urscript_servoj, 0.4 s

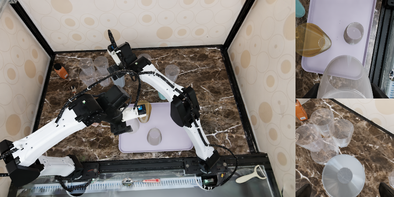R joints 41 133 126 -36 -1 0, 475 102 190, 54 48 -69, 65 -76 -2, 93. L joints -53 79 80 -68 10 26, 157 40 233, 9 -40 -91, -99 -15 -3, 66. Camera -101 -38 942, 46 -1 -89, -4 -100 -1
servoj([0.7107, 2.3134, 2.1914, -0.6346, -0.0147, 0.0064]) # right
rq_move(1) # right
servoj([-0.9290, 1.3781, 1.3887, -1.1868, 0.1664, 0.4536]) # left
rq_move(74) # left

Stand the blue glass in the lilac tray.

servoj([0.7130, 2.3207, 2.1974, -0.6626, 0.0032, 0.0027]) # right
servoj([-0.9527, 1.3961, 1.3774, -1.2407, 0.1402, 0.4171]) # left
rq_move(186) # left
